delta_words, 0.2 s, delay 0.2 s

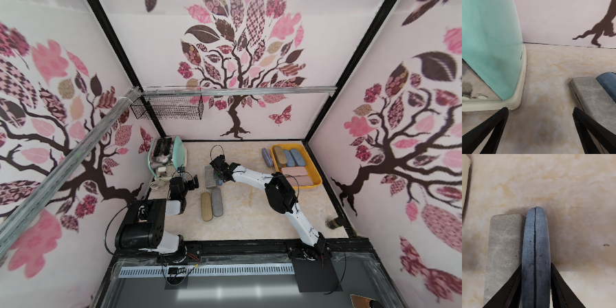R -77 755 461, -28 83 48, 96 23 16, 38. L -267 730 426, -4 43 90, 100 -4 6, 94. Camera 801, 0 77 64, 100 1 0

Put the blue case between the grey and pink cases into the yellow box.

R right 44 up 109 away 10 cw 1 tipright 1 close 38 L right 0 tipaway 0
